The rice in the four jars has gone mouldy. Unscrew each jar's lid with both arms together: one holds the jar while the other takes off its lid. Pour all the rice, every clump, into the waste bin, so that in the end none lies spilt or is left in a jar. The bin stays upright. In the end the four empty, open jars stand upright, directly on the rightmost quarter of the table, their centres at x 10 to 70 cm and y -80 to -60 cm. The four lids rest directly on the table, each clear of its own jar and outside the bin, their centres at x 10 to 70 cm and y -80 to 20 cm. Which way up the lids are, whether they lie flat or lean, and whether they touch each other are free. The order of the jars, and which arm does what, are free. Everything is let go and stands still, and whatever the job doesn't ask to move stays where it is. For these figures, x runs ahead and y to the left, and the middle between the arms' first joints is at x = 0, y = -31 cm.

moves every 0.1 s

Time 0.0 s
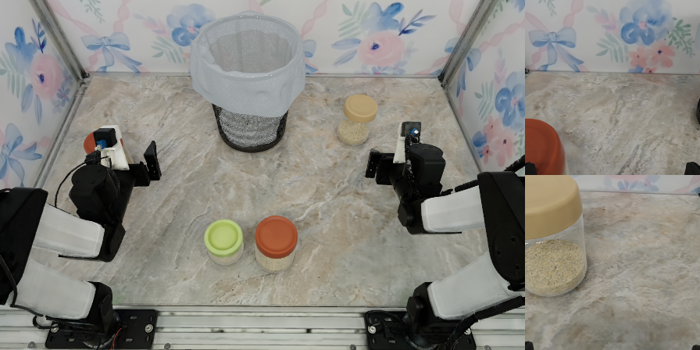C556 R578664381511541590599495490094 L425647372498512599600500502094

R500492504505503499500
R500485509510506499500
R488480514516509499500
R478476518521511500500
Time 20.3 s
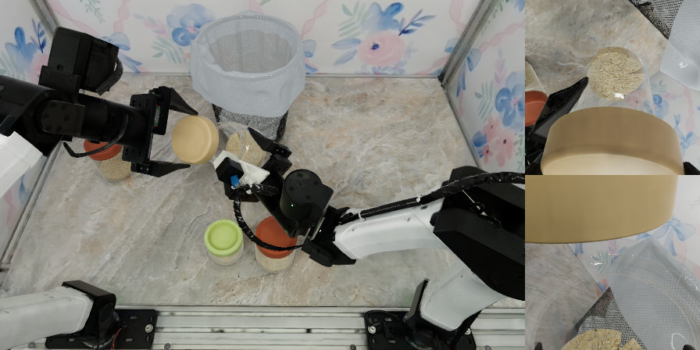C556 R485627354443495582565435540083 L471613341565567536514443581087

L501503500
L501503500
L500503501
L500503501
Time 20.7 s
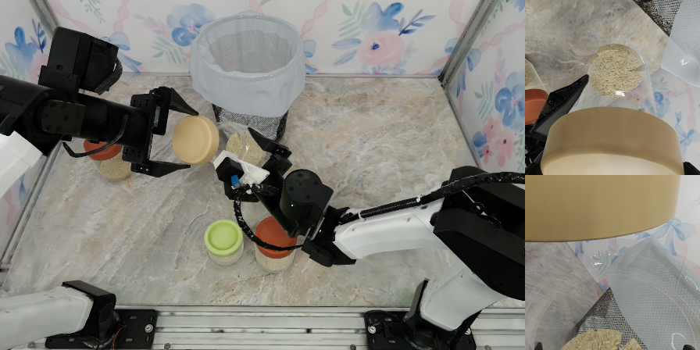C556 R485627354443495582565436540083 L471613341566567535515443581087

L500503501
L500502501
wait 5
R502502503497502497490 L487507497497495505490
R505504506495505494490 L474512494495490510490
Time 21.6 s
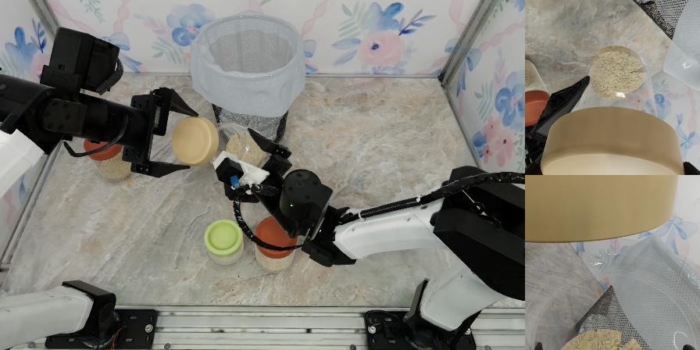C556 R485628354443496582564435541083 L471614341565568534515444582087

R511489511493510493490 L457518494493484514490
R516468516494514495490 L446520494492480515490
R524440519495518498490 L452530504489481515490
R531428520495520499490 L463540512486485514490
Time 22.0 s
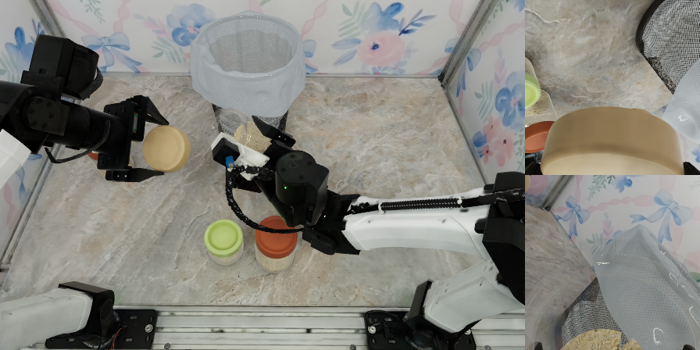C556 R489619358452504588565434538083 L456621342548579538505454589087

R537428524494522498490 L486553526484491511490
R541434527494523497490 L500562538483494509490
R536453535492524493490 L508567538482495508490
R531468540490524491490 L511568537482494508490
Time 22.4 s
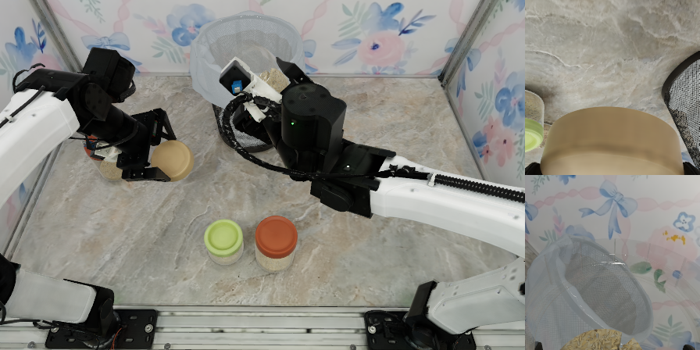C556 R499593368472505596574437525083 L455642350539590520503477597087

R534478549488527487490 L512568532484494508490
R538487554486530483490 L512569531486494508490
R543489553488530477490 L508565523491495507490
R546485548489528472490 L505563516494497506490
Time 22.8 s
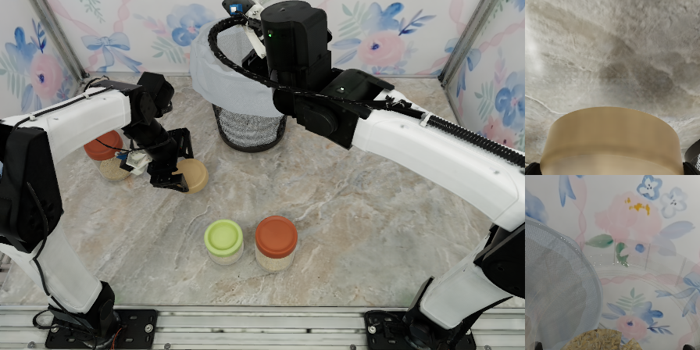C556 R509584386500515599571431511083 L458665357532595503500496600087

R530489548491518461490 L502549506498498504490
R514493550491509450490 L500540499498499503490
R494508552490500442490 L500528496498499503490
R482519554489494437490 L500521495498499503490
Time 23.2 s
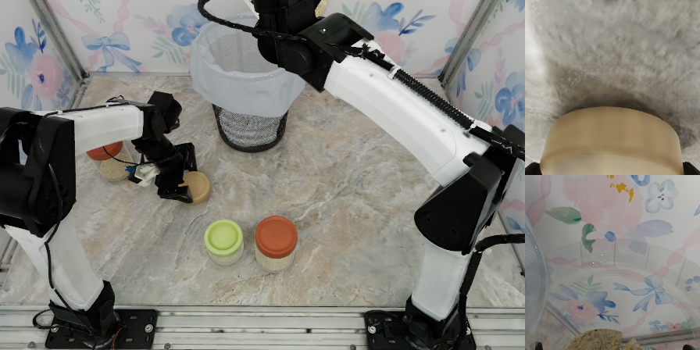C556 R512580403516516597540409508083 L458676357531595501500499600087

R480525548489492436490 L499516494498499503490
R484523543489491437490 L499516494497499503490
R491514528490490439490 L500512494497500502514
R496504517492490442490 L500509493497500501508
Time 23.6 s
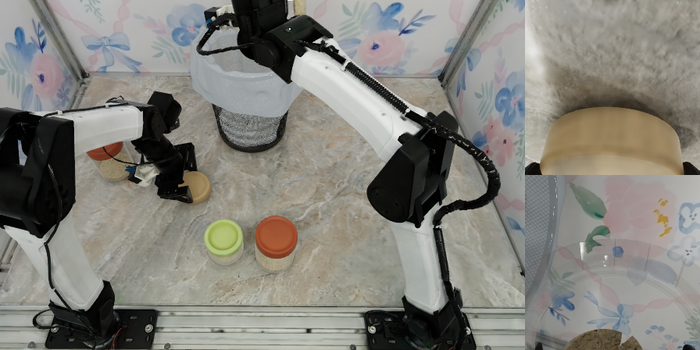C556 R508590415517517597481404521083 L458677357531595501500499600090

R501498506493491450490 L500509493497500501506
R501497504495493459490 L500505494497500501500
R501501503496495470490 L500503496
R502503502497497478490 L500504495
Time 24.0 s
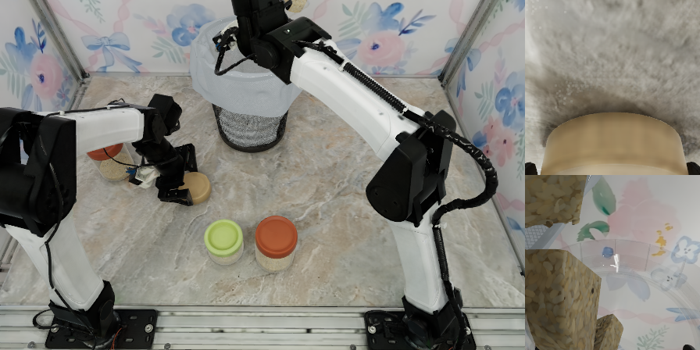C556 R508590416516516597446419522083 L458678357531595501500499600093

R502501502498498486490 L500504495497500501500
R503498501500499492490 L500503495
R503496501501500495490 L500503495
R503496501501500497490 L500502496
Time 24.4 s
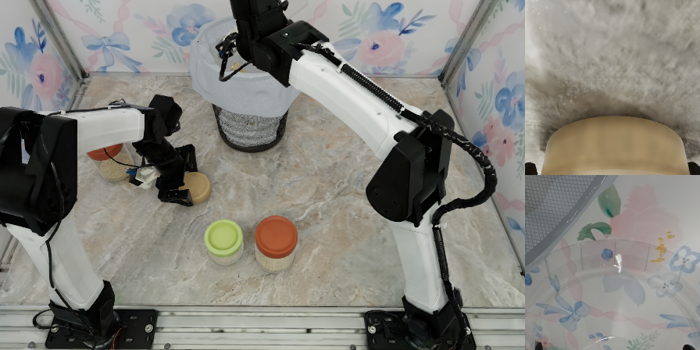C556 R507591417515516597440424522083 L458678356531595500500500600093

R504495500 L500501496
R504496500 L500501496
R504497500 L500500497
R503497499
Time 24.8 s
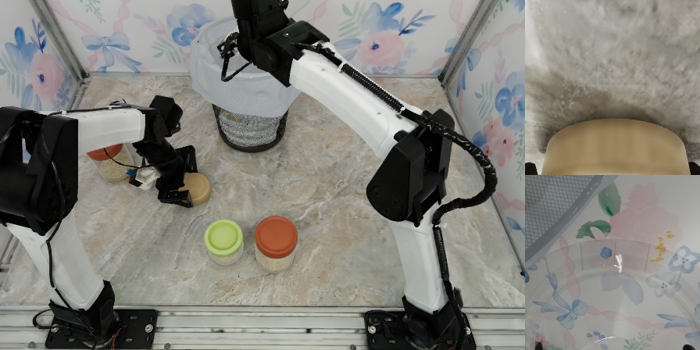C556 R508591417516516598438425522083 L458678356531595499500501600093

R502497498
R501496498
R501496498
R501496498
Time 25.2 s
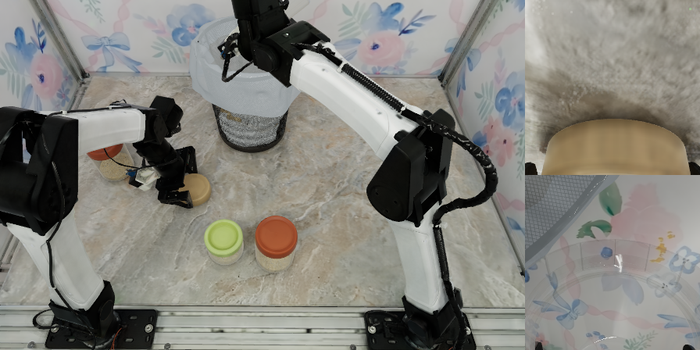C556 R508590417516516598438425522083 L458678355531595499500502600093

R501496498
R501498499
hold
hold
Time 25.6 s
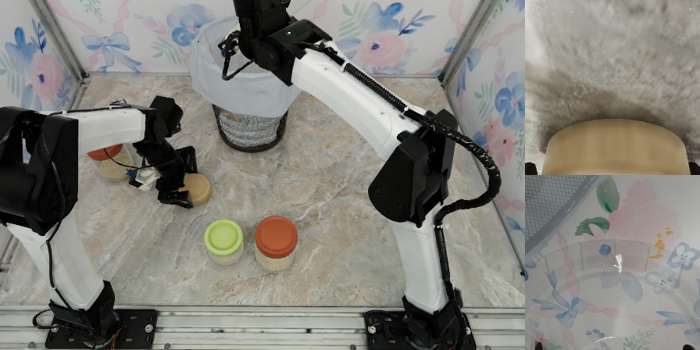C556 R508589417516515598438424522083 L458678355531595499500502600093

hold
hold
hold
R499502500
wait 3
R502497498502501510490 L499494496498500501500
R505493496504502520490 L498488491495500501500
R513486491507504536490 L498471490495501502500
R520478487510505548490 L500455490496501501500
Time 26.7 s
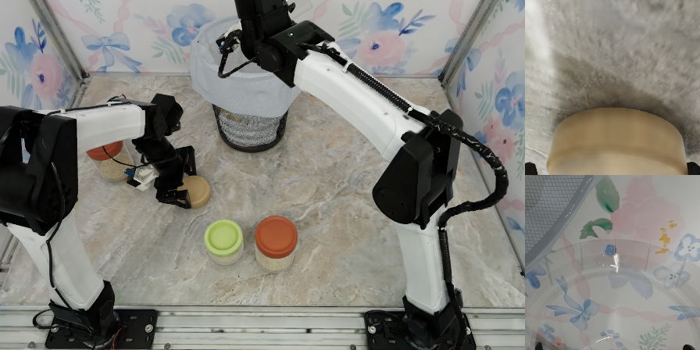C556 R510590415516516597452415522083 L458675353529595494500506600093

R527472482512506558490 L512441487500506500500
R531470479514506564490 L522433482504511499500
R534480486514505565490 L536437470506518498500
R536491494514503565490 L543446462506522498500
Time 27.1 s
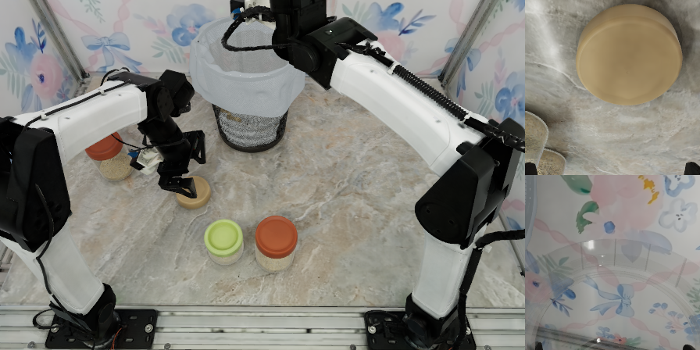C556 R522583408516514598506401514083 L467658349529595494513502599093

R542510511512502559490 L545459453502524499500
R547523522511501554490 L546466450499526500500
R549532528510500547490 L548473451499527500500
R549534528510499542490 L550478453499527500500
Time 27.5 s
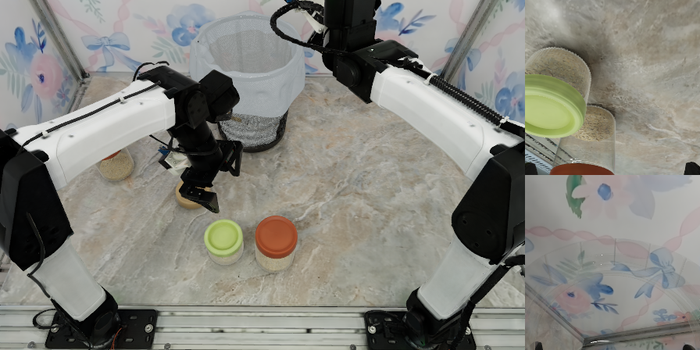C556 R541594414519517597550414505083 L484647334527595486541502591093

R548531524511498538490 L547486458499525500500
R548527521513498536490 L543493464499522501500
R549529519513499533490 L531496475500516500500
R550533519513499531490 L521496484501511499500
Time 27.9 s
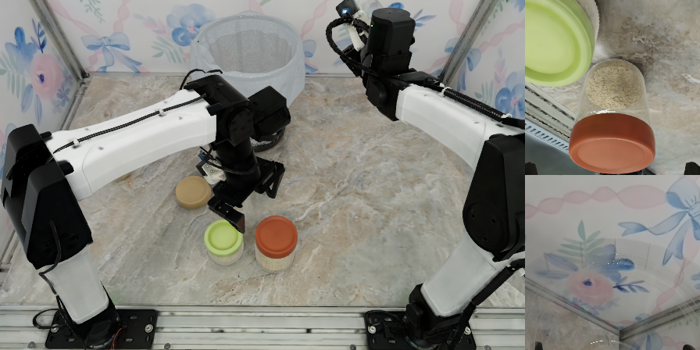C556 R562610420521518596573432497083 L498645322522595480562503579093

R549536520513499530490 L509496494501506499500
R548541523512499529490 L504496500501503499500
R548547525512498530490 L501498503
R548551525511496531490 L500498503
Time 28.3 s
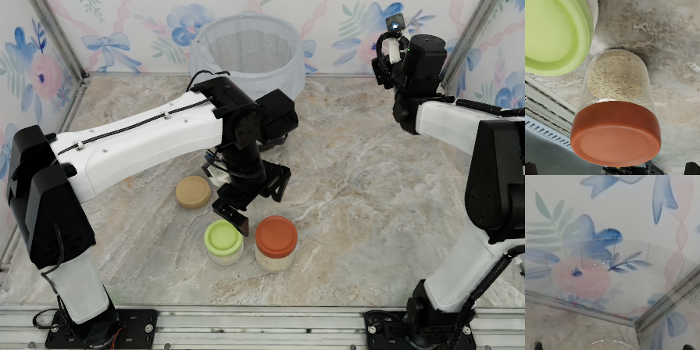C556 R583623425523515596588454487083 L499645321521595479564503577093

R550548522512495532490 L500498503
R552542521514494533490 L501498503
R552542516515495530490 L501499503
R551546512514495527490 L501499502
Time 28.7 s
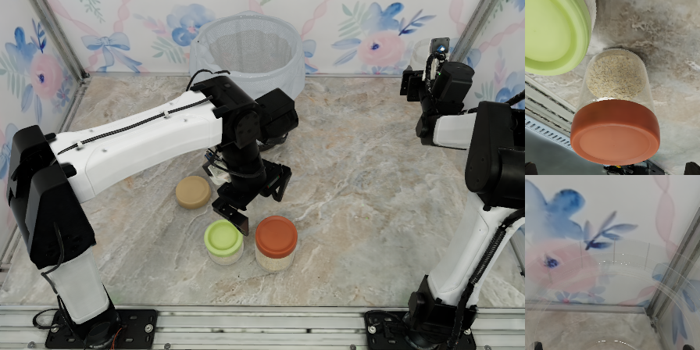C556 R604639429522513597596482480083 L499644321522595479565502576093

R536551508510496519490
R522554505507496512490
R505548503504496506490
R495543503503496503490
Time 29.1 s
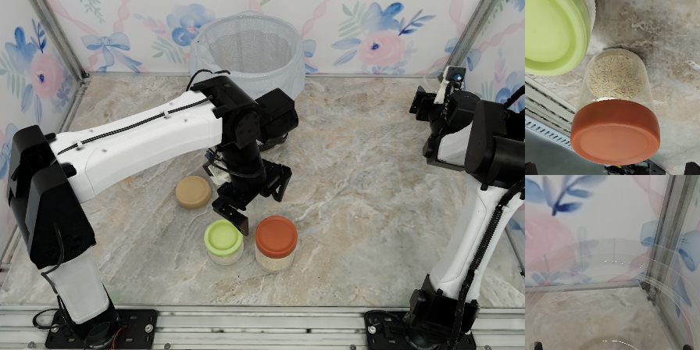C556 R615656430523513596597494478083 L499644321522595479565502576093

R493536502501496502490
R493534501500496503490
R493526500499496503490
R493520500499497502490
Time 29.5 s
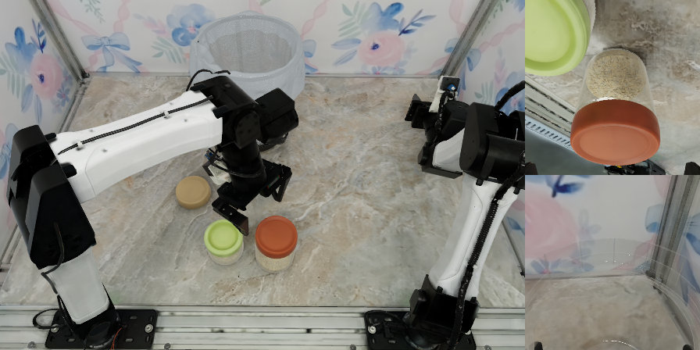C556 R615662430522513597598495478083 L499644321522595479565502576093

R494513502499498501514
R494511503499499500511
R494511503498498500509
R494512503
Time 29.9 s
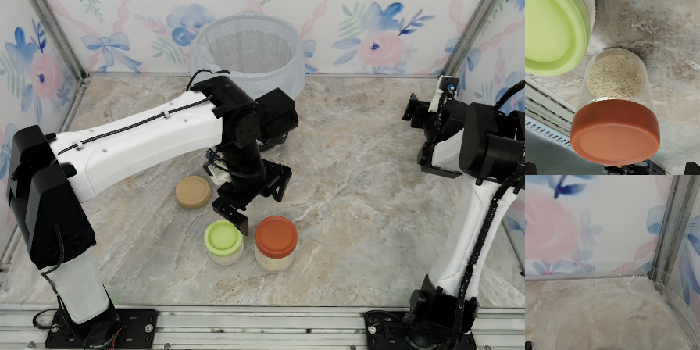C556 R614662430522513597598495479092 L499644321522595479565502576093

R495512502
R495511502
R495512502
R496512502
R496511502
R496511502
R497510502
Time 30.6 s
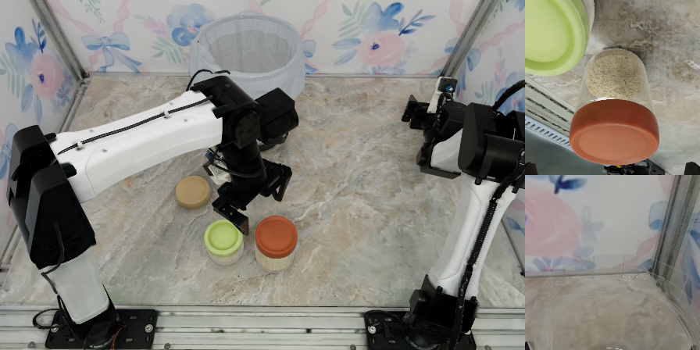C556 R614664430521514597598495479092 L499644322522595479565502576093

R498506501
R499501501
hold
hold
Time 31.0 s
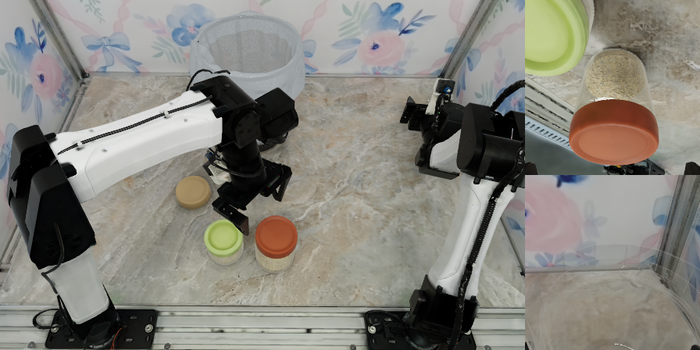C556 R613665430521514597598495480092 L499644322522595479565501576093

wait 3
L504505503501499498500
L508510506502499496500
L509523505502499497500
L506535502
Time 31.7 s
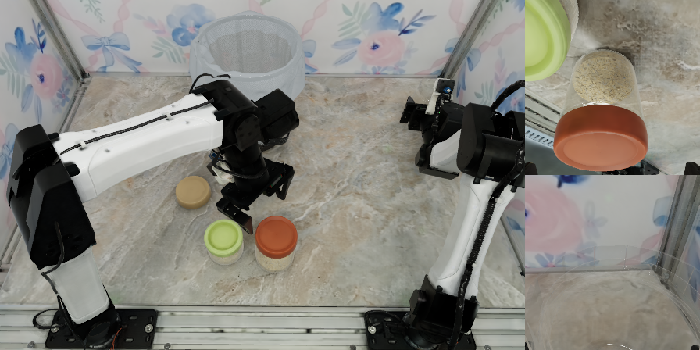C556 R613665430520514597598495480092 L501648323525595482565498576093

L507533494499498501500
L510526488498498502500
L514515483
L516509479
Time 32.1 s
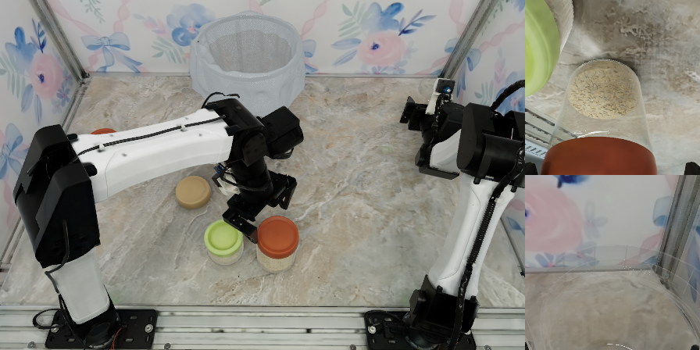C556 R613665430520514597598495480092 L504654321524595481563499577093

L514506479499500502500
L511506482499501502500
L507506488
L504503493
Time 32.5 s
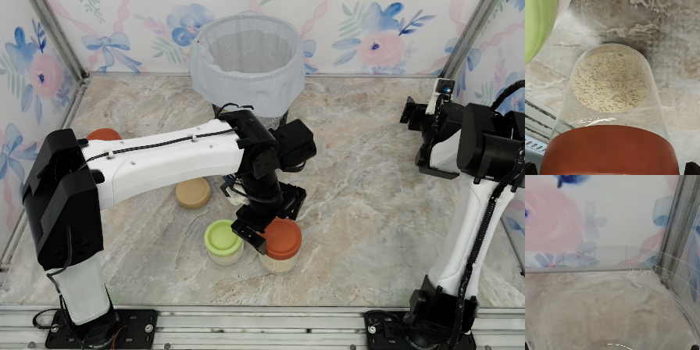C556 R613665430520514597598495480092 L507655317523595480564501576093

R499494494 L502501496
R498489489501501500500 L501501496
R495481473501502500500 L501501496
R492469459501504499500 L501501496
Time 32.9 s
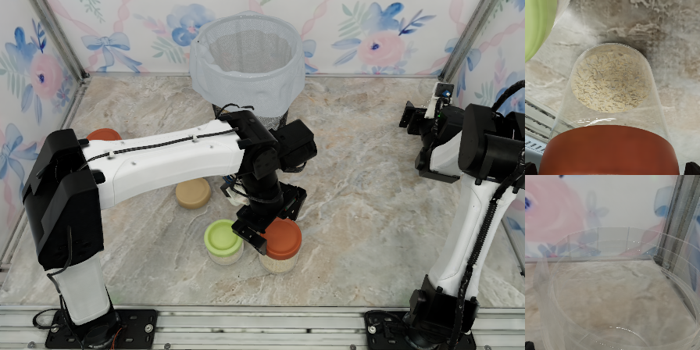C556 R612667425520518596598495480092 L507655317523595480564501577093

R484462448501507497500 L501501496
R477460444501509495500 L500501497
R463471445499507493500 L500501498499500500477
R455481447497505492500 L499501499499500500477
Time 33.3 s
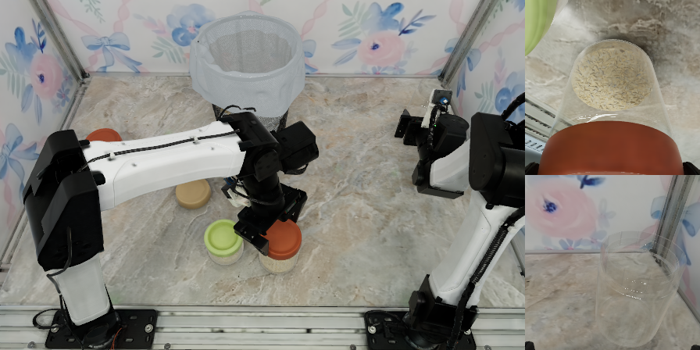C556 R601658408523520595597491478092 L508655316523595480564501577088

R448485453496501491500 L499501500499500500482
R443484456496498491500 L499501500500500501482
R440483458496495490500 L496496498499502501482
R439486458496493489500 L494490497499504502490
